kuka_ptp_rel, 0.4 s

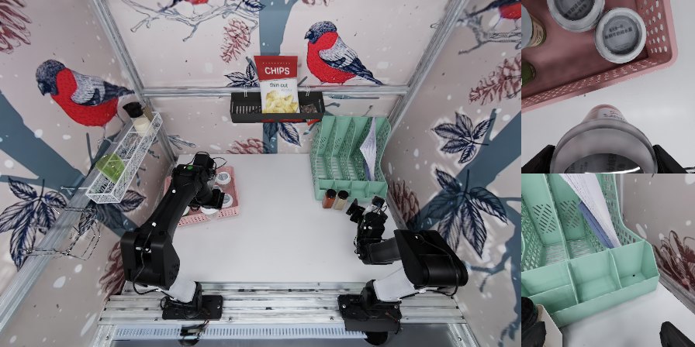R joints -1 88 11 65 23 9, 348 -372 118, 90 -39 -21, -41 -91 -9, 85. L joints -7 89 82 -71 0 0, 312 263 182, 19 -1 -98, -12 -99 -1, 72. Camera -123 64 878, 65 1 -76, 0 -100 -1

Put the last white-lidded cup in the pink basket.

L: PTP_REL {A1 7.71, A2 13.09, A3 13.91, A4 -0.81, A5 -1.05, A6 -5.72}
L: GRIP(68.0)
